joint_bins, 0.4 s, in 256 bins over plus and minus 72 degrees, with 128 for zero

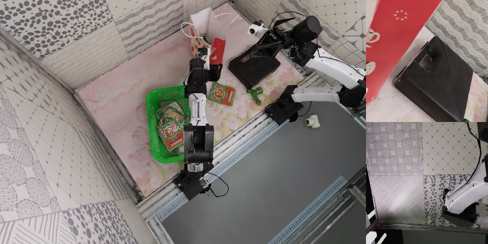R joints 16 52 50 24 -63 114, 198 -91 435, 16 97 16, -6 17 -98, 40. L joints -37 94 64 3 35 -19, 320 -55 217, 23 -90 -36, -73 -41 56, 43. Camera -15 389 1033, 24 -19 -95, -59 -81 1

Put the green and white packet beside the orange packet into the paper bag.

128 128 128 128 128 128 113 126 143 141 99 123 167 126
